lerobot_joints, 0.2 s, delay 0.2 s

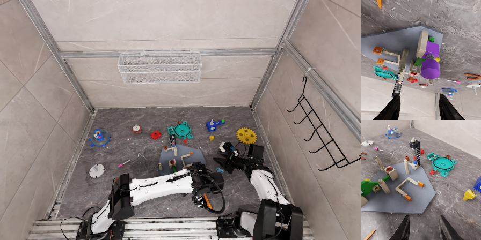R joints -15 69 30 -12 -58 -47, 286 -234 136, 54 73 -41, 81 -59 1, 39. L joints -77 126 119 -92 -30 63, 172 -61 148, 46 24 -85, -59 80 -9, 49. Camera -104 -50 896, 64 0 -77, -2 -100 -1
{"right_j1.pos": -15.1, "right_j2.pos": 69.1, "right_j3.pos": 30.3, "right_j4.pos": -12.3, "right_j5.pos": -57.6, "right_j6.pos": -46.9, "right_grip.pos": 42, "left_j1.pos": -76.6, "left_j2.pos": 126.5, "left_j3.pos": 119.4, "left_j4.pos": -92.3, "left_j5.pos": -30.4, "left_j6.pos": 62.7, "left_grip.pos": 53}

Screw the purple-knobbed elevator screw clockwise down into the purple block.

{"right_j1.pos": -15.1, "right_j2.pos": 69.1, "right_j3.pos": 30.3, "right_j4.pos": -12.3, "right_j5.pos": -57.6, "right_j6.pos": -46.9, "right_grip.pos": 43, "left_j1.pos": -75.4, "left_j2.pos": 125.8, "left_j3.pos": 119.3, "left_j4.pos": -94.5, "left_j5.pos": -25.2, "left_j6.pos": 26.2, "left_grip.pos": 54}
